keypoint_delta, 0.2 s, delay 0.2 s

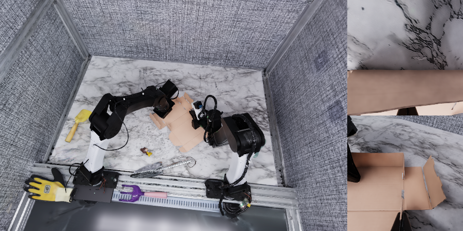R 108 878 476, -55 38 74, 80 1 59, 1. L -20 900 488, 20 96 18, 66 -27 70, 0. Camera 915, 1 89 46, 100 -2 0

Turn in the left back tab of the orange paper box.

R491478513514537487507537482 L495521493483507487482504487
